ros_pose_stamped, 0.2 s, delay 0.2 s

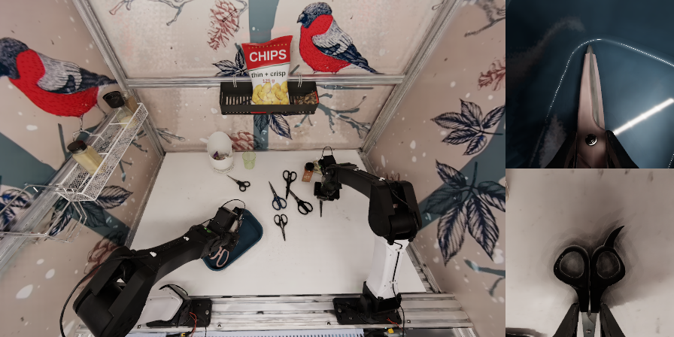R 421 -256 14, 14 -3 -99, -22 -97 0, 17. L 246 154 22, 38 -19 -90, -50 -86 -4, 25. Camera -51 62 796, 64 0 -77, -1 -100 -1
right_pose: {position: {x: 0.4208, y: -0.2559, z: 0.0138}, orientation: {x: 0.991, y: -0.113, z: 0.070, w: 0.008}}
right_gripper: {position: 0.0170}
left_pose: {position: {x: 0.2455, y: 0.1536, z: 0.0217}, orientation: {x: 0.941, y: -0.258, z: 0.215, w: 0.039}}
left_gripper: {position: 0.0253}

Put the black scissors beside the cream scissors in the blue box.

right_pose: {position: {x: 0.4060, y: -0.2385, z: 0.0500}, orientation: {x: 0.989, y: -0.130, z: 0.071, w: 0.002}}
right_gripper: {position: 0.0000}
left_pose: {position: {x: 0.2427, y: 0.1563, z: 0.0298}, orientation: {x: 0.943, y: -0.256, z: 0.207, w: 0.035}}
left_gripper: {position: 0.0438}
